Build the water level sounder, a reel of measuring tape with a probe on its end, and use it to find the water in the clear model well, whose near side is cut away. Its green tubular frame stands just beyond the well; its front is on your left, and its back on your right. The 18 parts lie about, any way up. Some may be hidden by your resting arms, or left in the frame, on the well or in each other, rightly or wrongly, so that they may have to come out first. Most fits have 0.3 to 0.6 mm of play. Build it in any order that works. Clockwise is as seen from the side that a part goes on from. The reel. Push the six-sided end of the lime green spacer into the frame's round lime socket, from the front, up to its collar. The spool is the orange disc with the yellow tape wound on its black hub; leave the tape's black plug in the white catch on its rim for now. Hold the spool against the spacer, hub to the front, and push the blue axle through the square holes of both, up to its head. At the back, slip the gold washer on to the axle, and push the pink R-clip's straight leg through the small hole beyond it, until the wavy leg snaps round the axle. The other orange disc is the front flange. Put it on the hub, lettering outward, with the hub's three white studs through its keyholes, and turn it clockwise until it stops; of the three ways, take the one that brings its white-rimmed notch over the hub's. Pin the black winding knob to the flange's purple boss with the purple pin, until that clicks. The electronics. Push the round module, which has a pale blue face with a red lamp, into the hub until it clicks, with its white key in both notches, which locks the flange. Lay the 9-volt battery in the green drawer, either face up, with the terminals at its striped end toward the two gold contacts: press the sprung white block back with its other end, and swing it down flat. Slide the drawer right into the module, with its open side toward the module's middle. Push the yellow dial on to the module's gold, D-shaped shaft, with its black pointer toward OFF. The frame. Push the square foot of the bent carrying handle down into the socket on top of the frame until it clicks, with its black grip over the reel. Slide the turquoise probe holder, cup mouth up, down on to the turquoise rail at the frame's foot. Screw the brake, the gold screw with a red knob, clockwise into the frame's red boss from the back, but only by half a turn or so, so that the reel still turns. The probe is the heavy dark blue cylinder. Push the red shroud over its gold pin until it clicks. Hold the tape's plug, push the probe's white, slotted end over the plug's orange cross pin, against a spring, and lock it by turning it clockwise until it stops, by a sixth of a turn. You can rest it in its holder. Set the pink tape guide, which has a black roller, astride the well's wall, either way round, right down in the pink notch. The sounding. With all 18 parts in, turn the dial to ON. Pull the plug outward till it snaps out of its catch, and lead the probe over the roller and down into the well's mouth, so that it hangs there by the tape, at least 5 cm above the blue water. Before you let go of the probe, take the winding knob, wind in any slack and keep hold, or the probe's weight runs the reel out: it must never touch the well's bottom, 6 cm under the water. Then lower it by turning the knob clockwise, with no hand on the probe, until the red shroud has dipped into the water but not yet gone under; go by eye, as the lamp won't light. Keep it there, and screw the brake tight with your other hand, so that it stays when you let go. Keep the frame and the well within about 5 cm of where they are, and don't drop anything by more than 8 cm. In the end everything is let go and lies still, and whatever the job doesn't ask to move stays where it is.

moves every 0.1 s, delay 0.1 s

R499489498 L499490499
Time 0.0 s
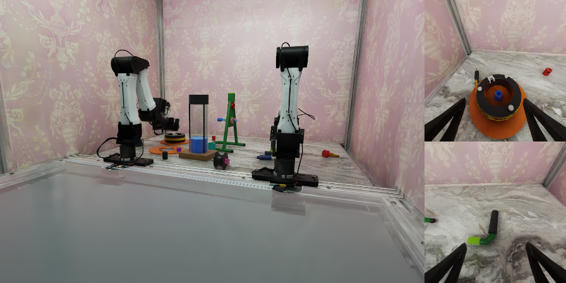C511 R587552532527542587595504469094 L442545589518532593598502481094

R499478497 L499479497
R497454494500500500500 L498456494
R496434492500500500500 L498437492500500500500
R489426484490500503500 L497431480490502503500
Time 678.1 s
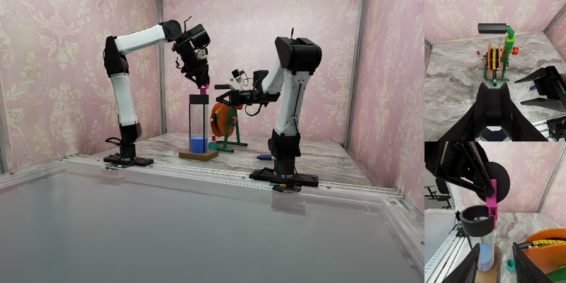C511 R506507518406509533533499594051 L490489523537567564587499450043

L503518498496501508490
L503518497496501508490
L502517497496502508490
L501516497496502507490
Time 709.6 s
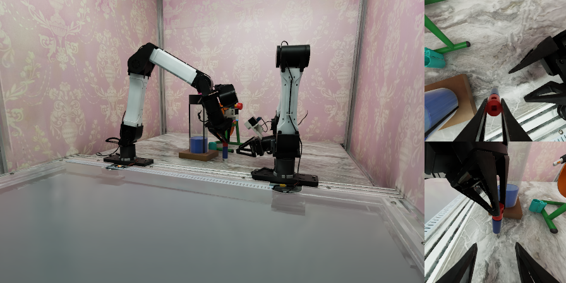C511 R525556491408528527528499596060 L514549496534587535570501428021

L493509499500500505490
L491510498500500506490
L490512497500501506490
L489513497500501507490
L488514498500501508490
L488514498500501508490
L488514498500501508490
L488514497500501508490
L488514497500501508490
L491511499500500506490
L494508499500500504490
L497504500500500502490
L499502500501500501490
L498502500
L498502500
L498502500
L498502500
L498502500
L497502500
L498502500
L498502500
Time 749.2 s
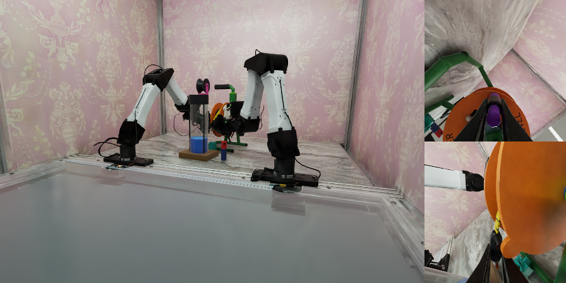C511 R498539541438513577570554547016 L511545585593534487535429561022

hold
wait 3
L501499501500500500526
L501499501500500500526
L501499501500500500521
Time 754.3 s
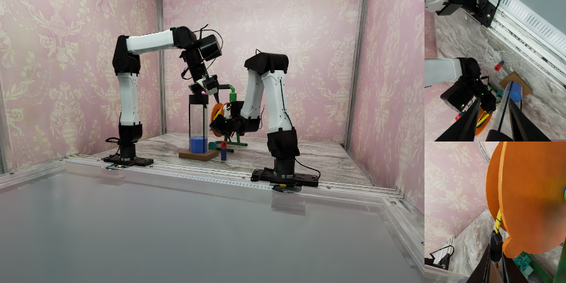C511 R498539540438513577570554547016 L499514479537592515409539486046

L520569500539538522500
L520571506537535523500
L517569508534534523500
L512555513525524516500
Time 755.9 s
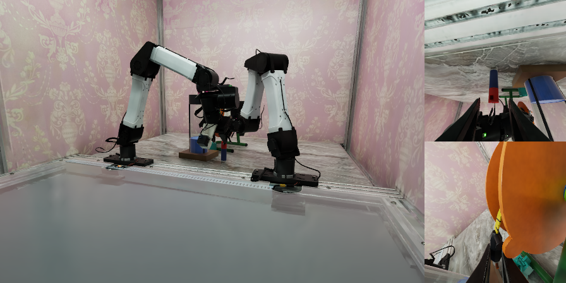C511 R498539540438513577570554547016 L506546480523587544413499548046

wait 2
L502505501
L504511504
L506516506
L508520508
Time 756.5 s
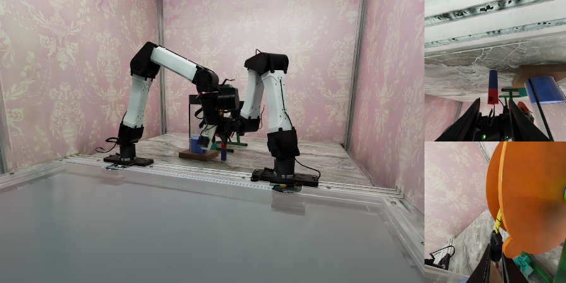C511 R498539540438513577570554547016 L506548481523587544412499548046

L509522507
L509521506
L508515503
L508513503
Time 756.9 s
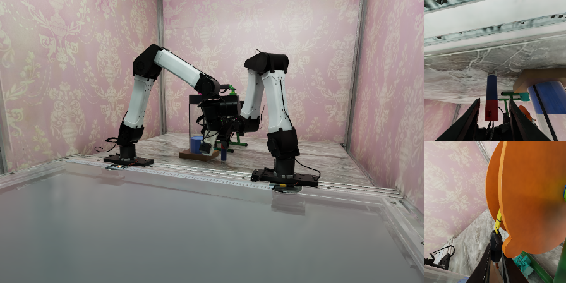C511 R498539540438513577570554547016 L508554484522587545412498548046

L507512502
L505513503
L504513503
L505512502
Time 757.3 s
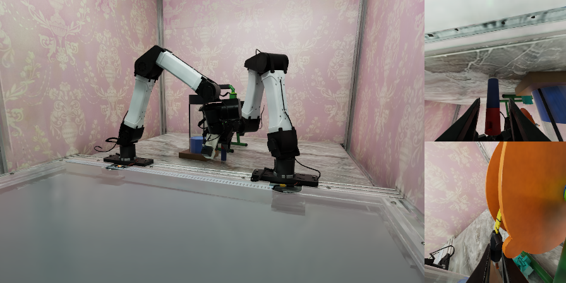C511 R498539540438513577570554547016 L509557486523586545412499548046

L505512502
L505512501
L503510501
L502507499
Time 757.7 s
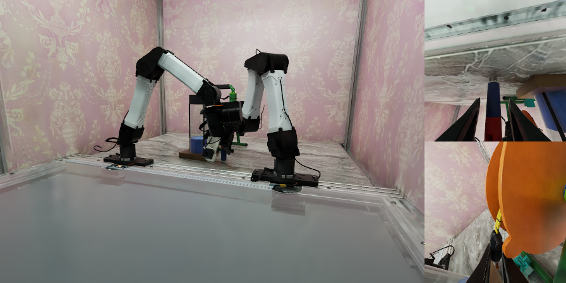C511 R498539540438513577570554547016 L510559487523586545412499548046

L502505498
L501504498
L501505498
L500504498
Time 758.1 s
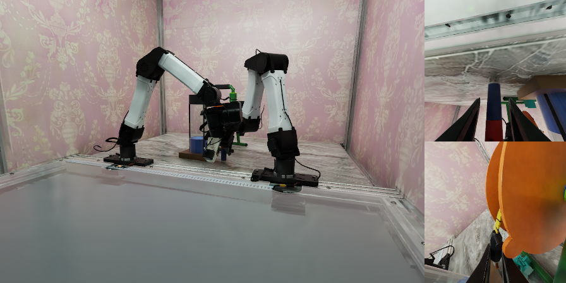C511 R498539540438513577570554547016 L511560487524586545412499548046

L500504498
L500503499
L500502499
hold
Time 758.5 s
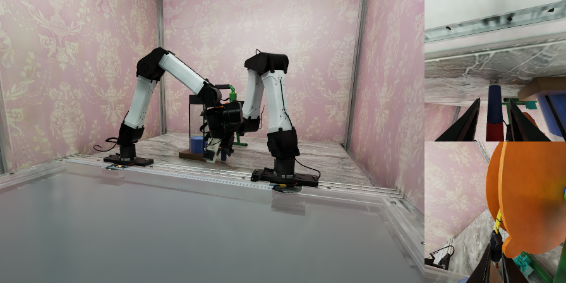C511 R498539540438513577570554547016 L511560487524587544412499548046

hold
hold
L500500500500500501460
L500500500500500500460
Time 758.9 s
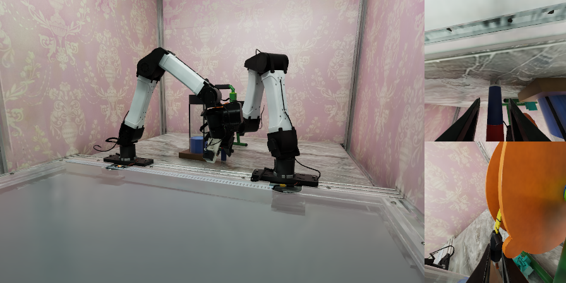C511 R498539540438513577570554547016 L511561487523587543412499548036

L500500500500500500476
L500500500500500500480
L500500500500500500479
L500500500500500500479
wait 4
R497492496500499501490
R494484492
R495469496502498505490 L500490499
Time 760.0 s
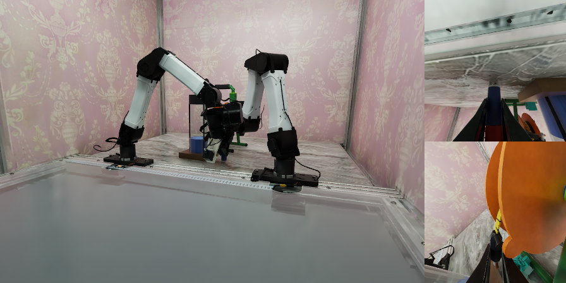C511 R498539540438514577570554546016 L511561487523587543412499548022

R497453502504497508490 L499479498
R499443506507495511490 L490468491501496496490
R499431508510494512490 L483457485503493492490
R500418509515493513490 L469455480505486482490
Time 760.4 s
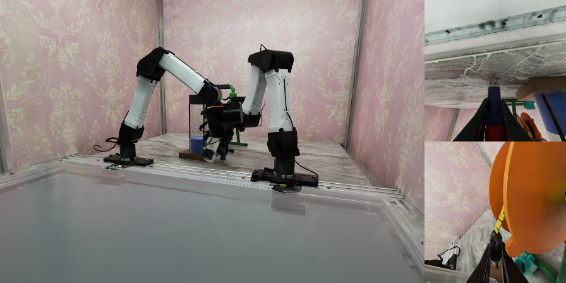C511 R498535540437516576567561543016 L509559486521588544412497547022

R503405511519494514490 L458456478506481474490
R504395509523494514490 L460458489498473470490
R504389505527493513490 L471460502489467469490
R502384498529491513490 L488457511479464468490
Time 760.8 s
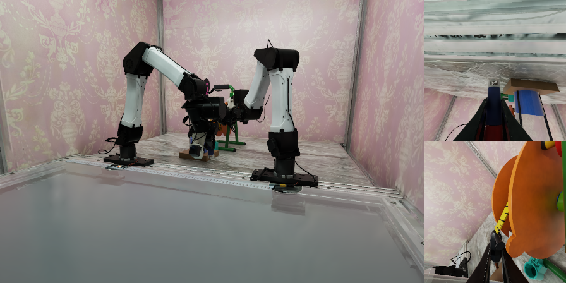C511 R501528543435515575561569539016 L496551477529584546407512536022

R502376494533490513490 L495455513473463468490
R501366489536491513490 L497457510468465471490
R499356484539492514490 L497459506465467473490
R492349476540494515490 L497459501463470473490
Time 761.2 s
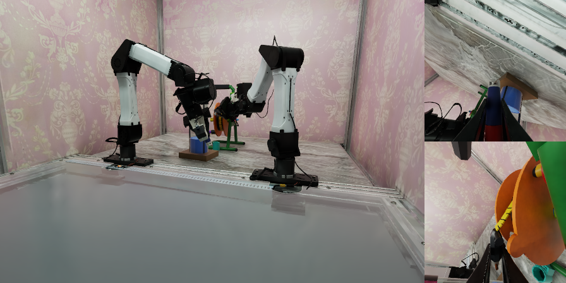C511 R504521546434515573556576534016 L493540481537585537409541497022

R487342469541495516490 L497458499462471473490
R483358460535496518490 L497455497461472472490
R483397458521496519490 L498452496459472472490
R486422463512495524490 L498450495458474472490
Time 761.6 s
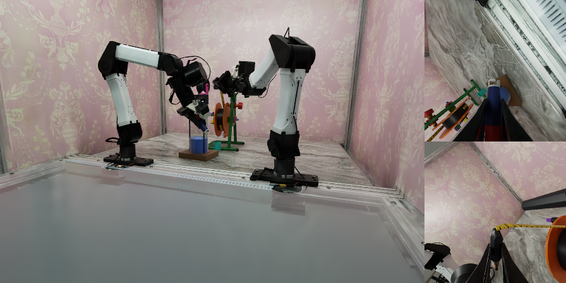C511 R500486540431487572544570555015 L489530483546586520425550456022

R489431467507494529490 L498447494457475471490
R492432465506493533490 L496444493456477471490
R494428462506491536490 L495440492455478470490
R496435465500493538490 L499440495455477471490
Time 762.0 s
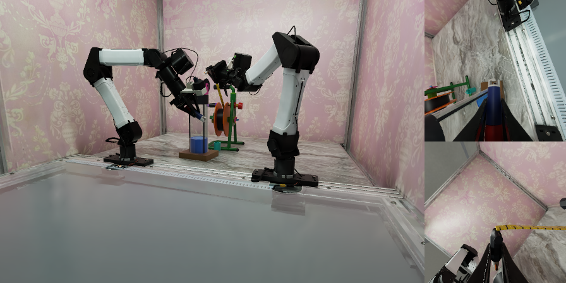C511 R492474533431472567525578557015 L484519484561579503451540422022

R498443469495496538490 L504440497456476472490
R501457477492500533490 L508441501456475473490
R504469486491503527490 L510440504456474473490
R510475493494504519490 L508437506455475471490
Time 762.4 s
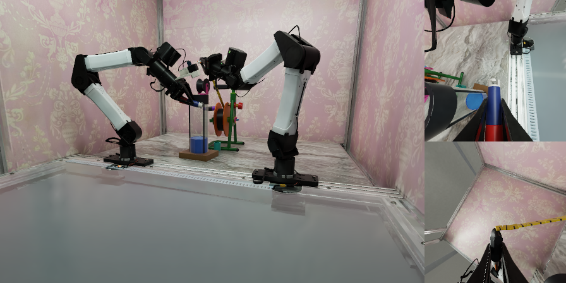C511 R486465525438460567498587550015 L482509486575566494481512403022

R513478496498504513490 L507433507455476470490
R513480496501503508490 L503429507455478469490
R510481494503502506490 L500426507455480468490
R508482493503501505490 L496424507455482466490
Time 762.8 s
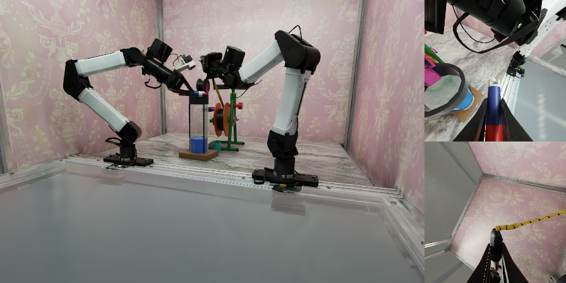C511 R488464526445459572491589544015 L481497491587548495512468406022

R507483493503501504490 L492423507455484465490
R506484493503500504490 L489424510455485464490
R503487494503500503490 L487425513457485463490
R501493496 L484427518459485461490
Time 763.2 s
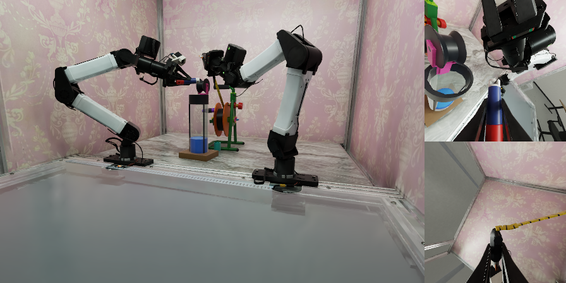C511 R490461525447456573489588546015 L477487495596530500520433428022

R499498498 L483430521461485459490
L483433522467488460490
L485432518472491461490
L493436512484496467490
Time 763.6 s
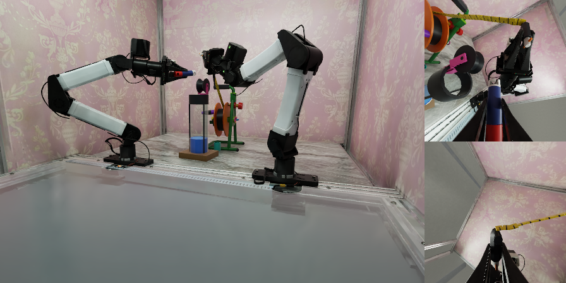C511 R490459524447454572488587547015 L474480505598510516515407465022

R499502501 L500441504494501473490
R499502501 L500449498501503479490
R499502501 L498455496505503482490
R499503501 L493458493507502483490
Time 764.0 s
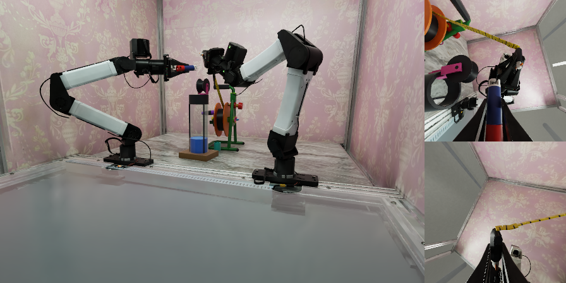C511 R490459524448454571487587547015 L475475510598501519505402480022

R499503501 L491457492508502483490
R499503501 L491459493508502484490
R499503501 L491460492508502485490
R499503501 L491463493508501486490
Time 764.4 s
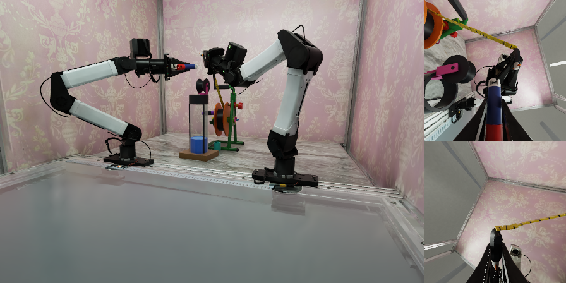C511 R490459524448454571487587547015 L476473509598498518502402480022

R499503501 L493467494507501488490
R499502501 L494472496506500490490
R499503501 L496478498504500492490
R499503501 L497483498503500494490
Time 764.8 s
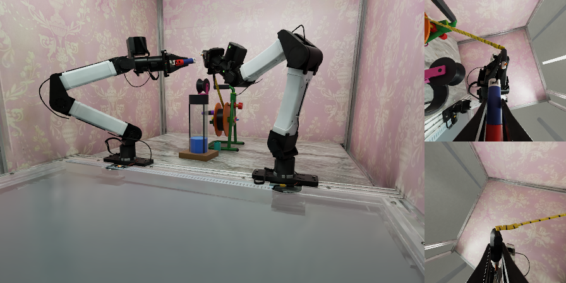C511 R490459524448454571487587547015 L474468508598490517494403476022

R499502501 L497489499502500496490
R499502501 L499495499
R499502501
R499502501 L501502500
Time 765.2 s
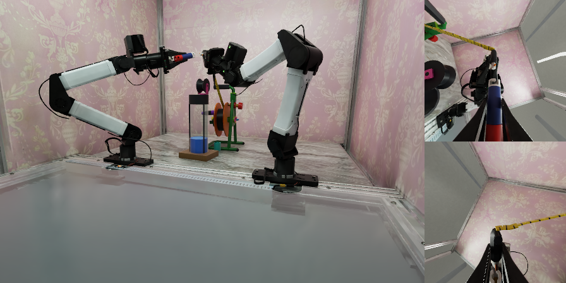C511 R490459524448454571487587547015 L473464508597485517489404474022

R499502501 L500502502
R499502501 L500502501
R499502501 L500502501
R499502501 L501502500
R499502501 L501503500
L501503501
L500503501
L501503501
L501503501
R501502501 L504503503499498501490
R501503502 L506504505499497501490
R501504503 L509505508499496500490
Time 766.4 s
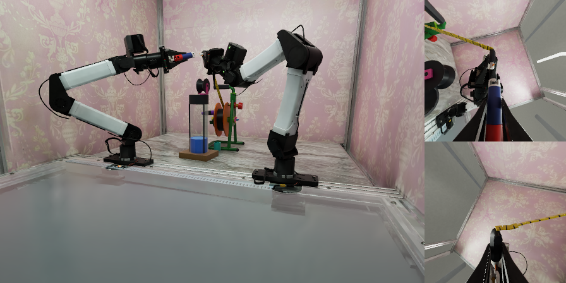C511 R489459524448454572488587547015 L474464508597484517489404474022

R502505503 L511505510500495500490
R501504502 L509504510500495499490
R502504501 L508504509501495499490
R502505502 L508504510501494499490
